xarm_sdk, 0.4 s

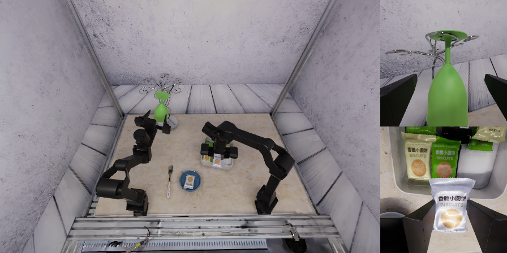R 226 -92 107, 0 -1 -100, -14 -99 1, 37. L 401 230 274, 94 -24 23, -21 -96 -17, 86. Camera -216 62 878, 66 -1 -75, -1 -100 0
right.set_servo_cartesian([226.0, -91.7, 106.9, 179.6, 0.1, -8.3])
right.set_gripper_position(363)
left.set_servo_cartesian([401.5, 229.7, 273.9, -36.7, -73.6, -156.6])
left.set_gripper_position(850)

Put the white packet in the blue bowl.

right.set_servo_cartesian([159.7, 17.4, 103.0, 180.0, 0.4, -8.1])
right.set_gripper_position(350)
left.set_gripper_position(848)
